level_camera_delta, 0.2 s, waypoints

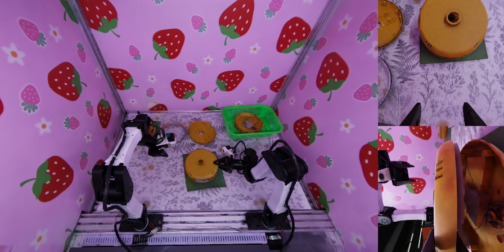R 149 784 385, -99 9 10, 9 100 -1, 17. L -121 695 413, 57 82 3, 5 0 -100, 50. Camera 874, 0 77 64, 100 0 0

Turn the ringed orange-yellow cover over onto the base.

R500506501501500501483 L500500500500500500501
